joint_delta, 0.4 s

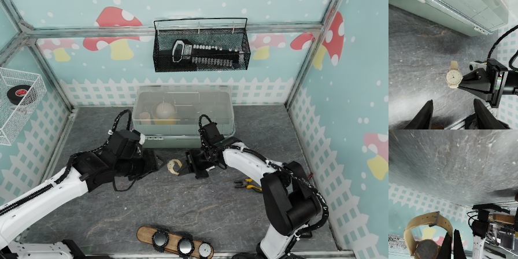R joints 28 97 65 -33 -45 103, 278 -26 140, -6 76 -64, -92 -29 -26, 3. L joints -41 75 62 -34 7 -54, 267 48 215, 43 -54 -73, 4 -79 61, 51. Camera -120 -71 886, 62 -1 -78, -1 -100 0

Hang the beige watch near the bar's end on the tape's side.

R500499502516492497497 L500500500500500500499
